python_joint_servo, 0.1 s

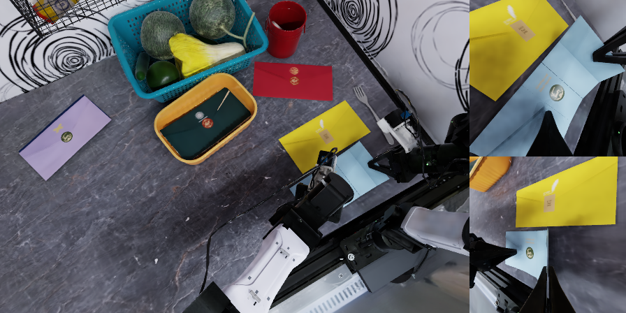R joints -61 78 33 -59 -36 -63, 149 -374 58, 41 45 -80, 6 -88 -46, 3. L joints -75 131 87 -4 2 -33, 147 -251 25, 14 -65 -74, -71 -59 38, 0. Camera 138 11 743, 26 -14 -96, -48 -88 0
right.servo_j([-1.063, 1.358, 0.582, -1.034, -0.623, -1.104])
right.gripper.move(0.003)
left.servo_j([-1.312, 2.292, 1.524, -0.073, 0.031, -0.571])
left.gripper.move(0.000)

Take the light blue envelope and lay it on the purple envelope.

right.servo_j([-1.062, 1.341, 0.601, -1.044, -0.625, -1.103])
right.gripper.move(0.000)
left.servo_j([-1.311, 2.243, 1.528, -0.097, 0.038, -0.575])
